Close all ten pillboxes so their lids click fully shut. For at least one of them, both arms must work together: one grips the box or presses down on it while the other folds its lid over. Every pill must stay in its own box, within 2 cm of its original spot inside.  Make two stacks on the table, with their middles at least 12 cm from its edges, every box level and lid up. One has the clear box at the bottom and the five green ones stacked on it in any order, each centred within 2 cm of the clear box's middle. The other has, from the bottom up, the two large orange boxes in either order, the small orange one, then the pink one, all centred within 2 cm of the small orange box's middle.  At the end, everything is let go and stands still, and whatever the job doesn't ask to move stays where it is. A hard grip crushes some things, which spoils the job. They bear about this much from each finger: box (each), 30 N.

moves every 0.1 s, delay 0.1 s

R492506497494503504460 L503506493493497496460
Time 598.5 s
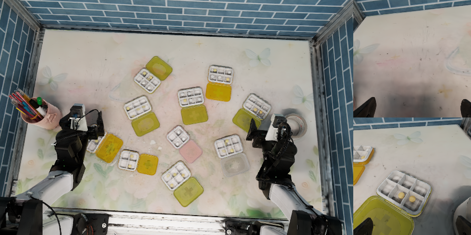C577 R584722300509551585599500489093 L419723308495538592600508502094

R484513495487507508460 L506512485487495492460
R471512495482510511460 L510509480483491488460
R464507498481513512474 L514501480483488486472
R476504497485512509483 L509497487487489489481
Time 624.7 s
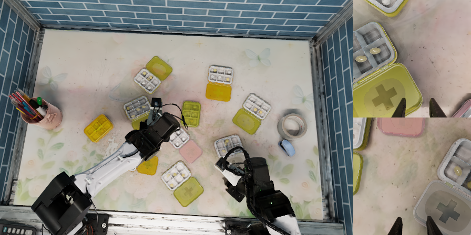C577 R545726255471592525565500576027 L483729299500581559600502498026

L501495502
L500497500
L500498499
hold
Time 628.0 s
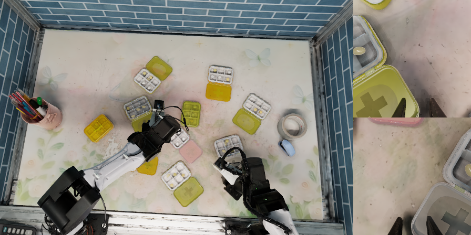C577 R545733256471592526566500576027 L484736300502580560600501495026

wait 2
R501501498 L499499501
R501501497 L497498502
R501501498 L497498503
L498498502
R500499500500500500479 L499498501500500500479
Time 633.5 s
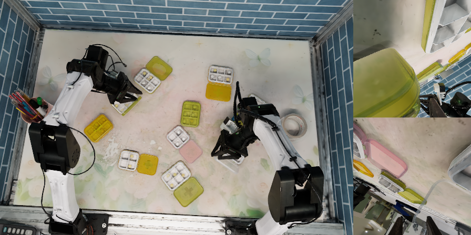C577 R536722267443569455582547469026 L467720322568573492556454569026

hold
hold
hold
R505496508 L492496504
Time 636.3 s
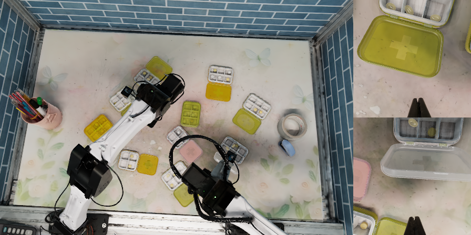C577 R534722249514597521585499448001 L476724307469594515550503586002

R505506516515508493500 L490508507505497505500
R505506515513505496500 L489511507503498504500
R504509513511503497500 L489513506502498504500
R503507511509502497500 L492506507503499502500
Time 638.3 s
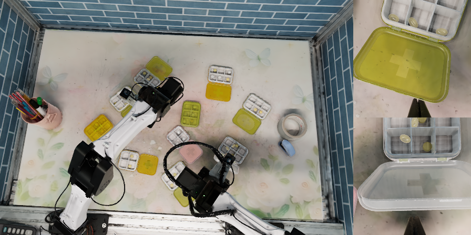C577 R537730253525591532581498442001 L472728309463591518547502588002

hold
hold
R502498505 L501495499497504499525
R506498510 L503489498496508497525
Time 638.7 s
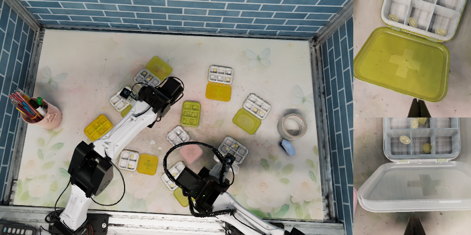C577 R538730253526591533581498442001 L473728309463591518547502588007

R508495513 L505487500494514494515
R506493513 L506489501493520491500
R502489511 L506487504494524488500
R499485511501498503500 L507483507496527485500
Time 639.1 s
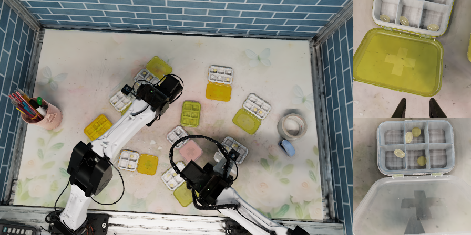C577 R542730256528591531580495440001 L474727310468593517557504582026

R498481511502498504500 L507480508498528484500
R500480510502499503500 L508479510500529484500
R502481508 L509482511502529484500
R502483508 L509485511504530485500
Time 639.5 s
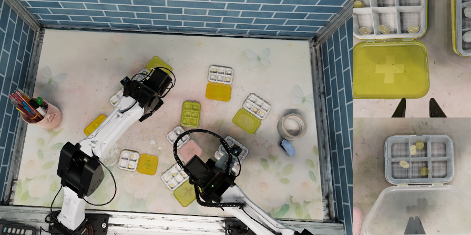C577 R542727260527591532581497441001 L473725312483597518574501568026

R503483508 L509486511506530485500
R503482508 L510484512507529485500
R504483510 L509483513509528486500
R504484511500498503500 L508483513510526486500
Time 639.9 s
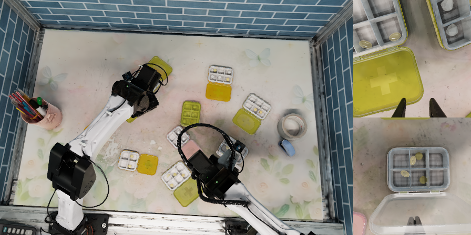C577 R544723262528591532580497440001 L472725314497598521587492549026

R506487513500498503500 L504485508508520489500
R506488515500498503500 L502486505506514491500
R507492520500498503500 L504485504506509493500
R508494525501497504500 L505485502505507494500
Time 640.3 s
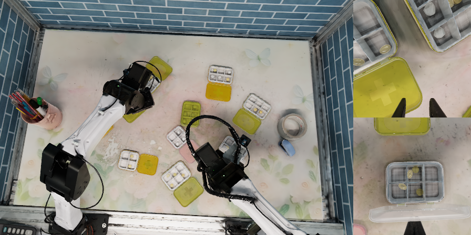C577 R549721266529590531580495440001 L471725315507597523593485535026

R508503528501497504500 L506484502505505494500
R506510527501496504500 L506484502505505495500
R500512522501496504500 L505484502505504495500
R497513518501496505500 L505485502505504495500
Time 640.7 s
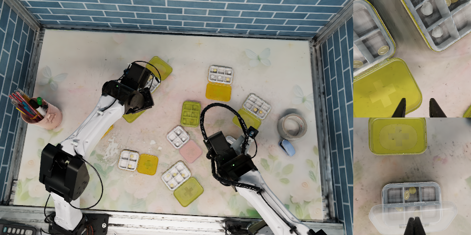C577 R555722273530591530579494439001 L471725315508597523593484532026

R495514513501496505500 L505486503504503495500
R496515510500497504500 L504491503503502497500
R496514508500497504500 L502498502
R495510506501498504500
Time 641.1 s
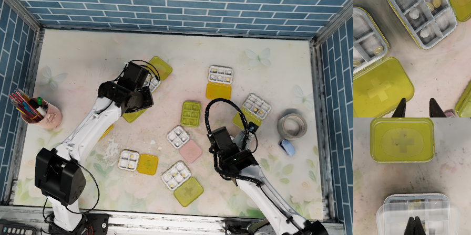C577 R556725277529591531580495441001 L472720316513595527593479529026

R495510505501498504500 L499502500
R495512503500499504500 L499503499
R495514503499499504500 L499502499
R495515502499499504500 L499502499
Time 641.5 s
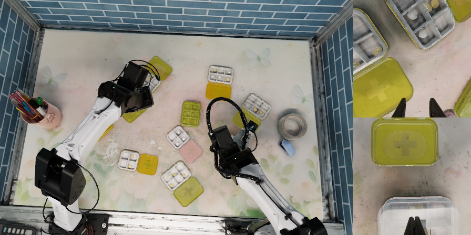C577 R557727278529590532581496441001 L473720316514595527593478528026

R495512501499499504500 L499502499
R494507502500499504500 L499502499
R494505501500499504500 L499502499
R494505500500499504500
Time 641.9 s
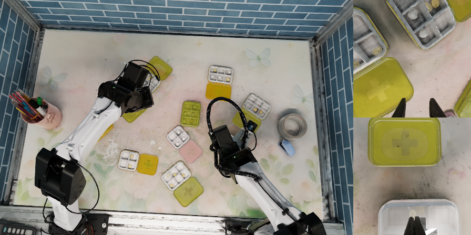C577 R557729279529590532581495441001 L473721316514595527593479529026

R495506500500499504500
R495505499500499504500
R495505499499499504500
R495505498499499503500
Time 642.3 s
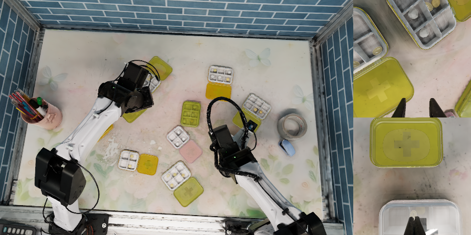C577 R557729279528590533581496441001 L473721316514595527593479529026

R495505497498499503500
R496505497498499503500
R496505497498499502500
R497505497
R497504497
R497504497
R497504497
R497504497
R497504497
R497504497
R497504497
R498494493496498501500 L500506502498500498500
R500483489493497500500 L499512504496500496500
R497475495495492501525 L500517504495500496500
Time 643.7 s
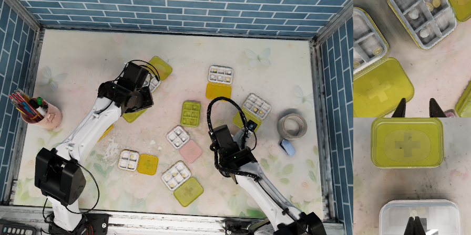C577 R556729279527591533581497441001 L472721316514595527593478529026

R494468504497488503525 L502522503495501496500
R494465521503484503513 L506522501496502497500
R493464534507480503500 L507520501498502497500
R494471543510476501500 L507515501499502497500
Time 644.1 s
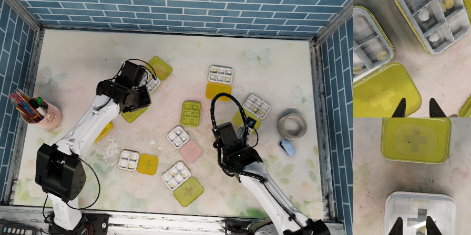C577 R555725280520593529587497451026 L470724317515596524592478531026

R494477549512473501500 L506512501499502498500
R494480541511480500500 L506509502499502498500
R495485542512480499500 L506508501
R495488540512481498500 L505508501
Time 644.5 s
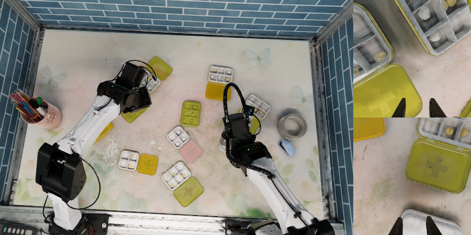C577 R555723291510592538596501472026 L471726317515596524592478531026

R496488537511484498500 L505508501
R499490534511486497500 L504507501
R499491530511488497500 L503504501
R500491529510490497500 L503500501
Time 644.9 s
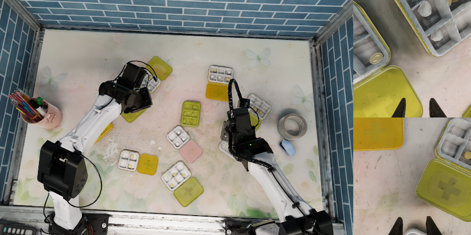C577 R555725299505590544599501487026 L472728317516596522592477531026

R501492525509492498500 L502498501
R502495518507494498500 L501498501
R503495514505496498500 L501498501
R503497511504498498500
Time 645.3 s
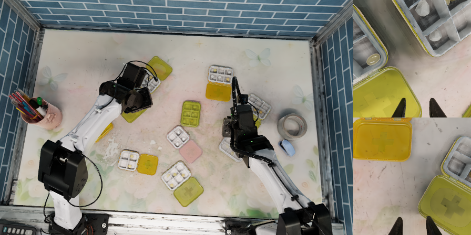C577 R555726303502588547600501493026 L472728317517596522592477530026

R504499509503500498500
R504499508503500498500
R504496508503501499500
R503494508503501499500
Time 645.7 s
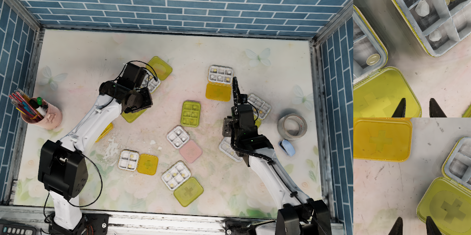C577 R556728303502589546600500495026 L472728317517596522592477530026

R502492508504501499500
R502492508504501499500
R502491508504501499500
R502492507503501499500
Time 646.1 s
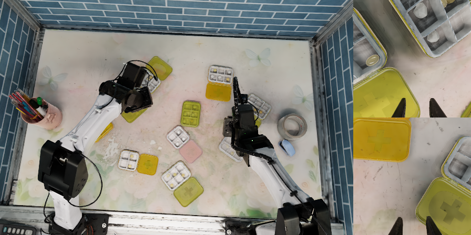C577 R556728303502588547600500495026 L472728317517596523592476530026

R502492507503501499500
R502493506503501499500
R502493506503501499500
R501493506
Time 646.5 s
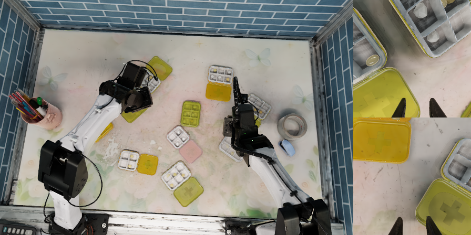C577 R556727304503588547600500495026 L472728317517596523592476530026

R501494505
R500495503
R500498501
hold
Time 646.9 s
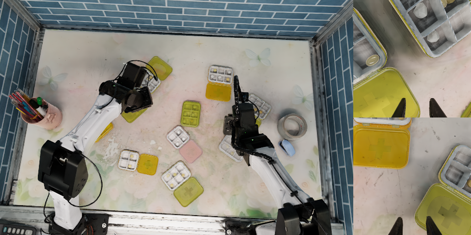C577 R556726305504587549600499494026 L472728317517596523592476530026

hold
R502506501 L500500498
R505513503500502500500 L501500497
R505519502 L500500497
R503525499 L500500498
R502526496 L499500498500500500479
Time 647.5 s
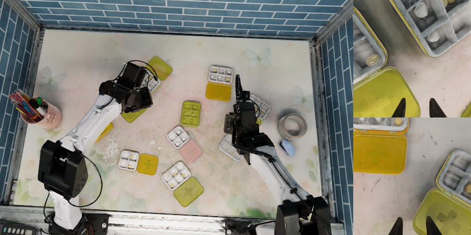C577 R558727307504586551600499493026 L472728317517596522592476530026

R501524494 L499500498500499500479
R501518495 L499500498500499500490
R501513495 L499500498
R501511495 L499500498
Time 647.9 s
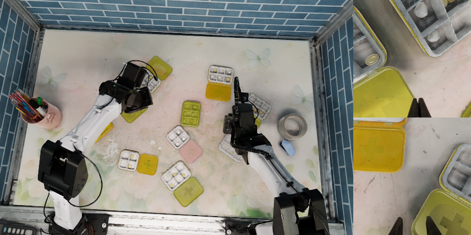C577 R558731307504586551600499493026 L472728317517596522592476530002

R501511494
R501512493497501500500 L502496494494498495500
R501512492497501500500 L503492490488497490500
R501511493497501500500 L503487491484495485500
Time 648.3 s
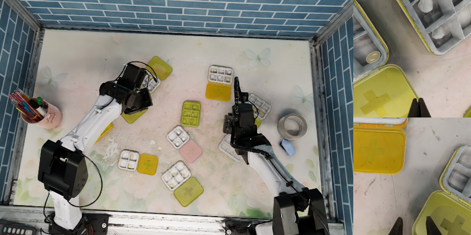C577 R558732307504586551600499493026 L472728315519596518592476531002

R501507495 L501484496482493482500
R500503498 L498487500481492481500
L497493499480492481500
L497496497479492481500
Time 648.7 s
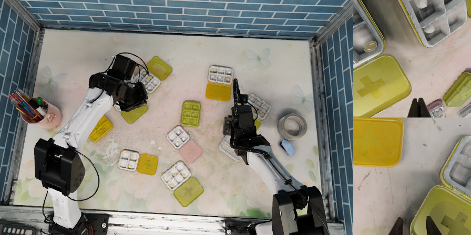C577 R558734306505587549600499492026 L472722317535593508584465542002

L498495498480492480500
L497493500481492479500
L496493501482492479500
L495494501483493479500
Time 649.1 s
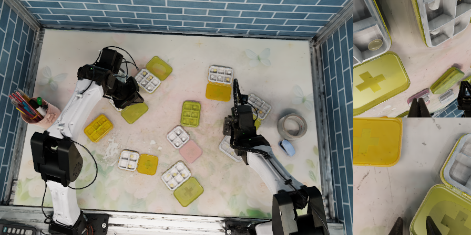C577 R558734306505587549600499492026 L470720318549587499574459553002

L494496502484493479500
L493500502486494483500
L491504503489494487500
L495503501492496492500
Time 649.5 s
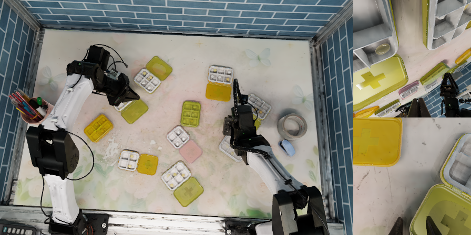C577 R558734306505587549600499492026 L466719320563577495562454564002

L500501499494498494500
L503501498495499496500
L503502498495500497500
L502503498495500497500
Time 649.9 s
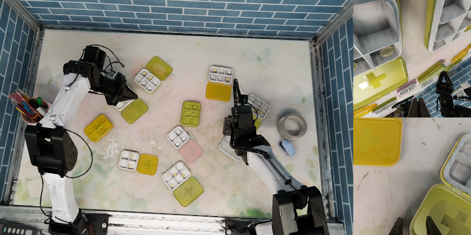C577 R558734306505587549600499492026 L465719321566575494559453566002

L502503498496500497500
L501503497497500498500
L500501498
hold
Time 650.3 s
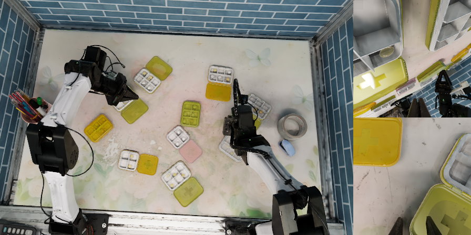C577 R558734306505587549600499492026 L466719321567573492558454567002

hold
L499501500499499500525
L499501501500499500525
L499501501500500500515
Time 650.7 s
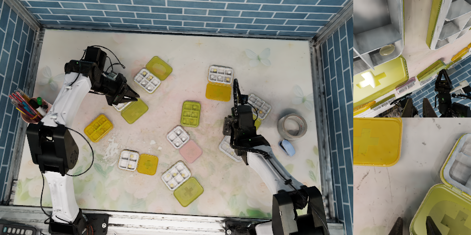C577 R558734306505587549600499492026 L466719320568573491558454568026

hold
hold
hold
hold
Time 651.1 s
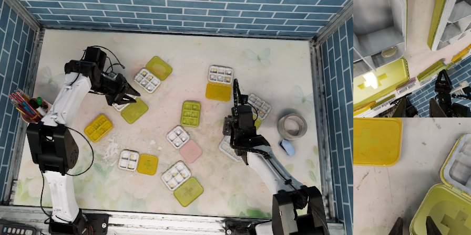C577 R558734306505587549600499492026 L465720320568573491557455568026

hold
L492496505
L485494510
L481488512
L481485508
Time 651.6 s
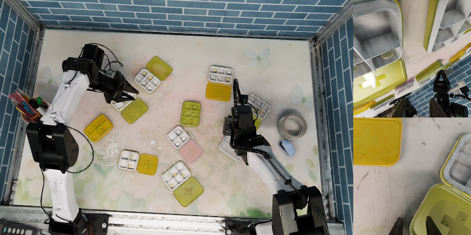C577 R558734306505587549600499492026 L462718324568573493556453568026

L489484499499499505500
L497485492499498509500
L503487487500495516500
L505480487503492522500
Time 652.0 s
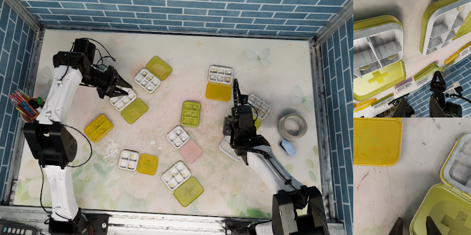C577 R558734306505587549600499492026 L458716326566575493556457571026

L511474486507491526479
L512472488510490527479
L510480487510488528490
L507489487509486529500
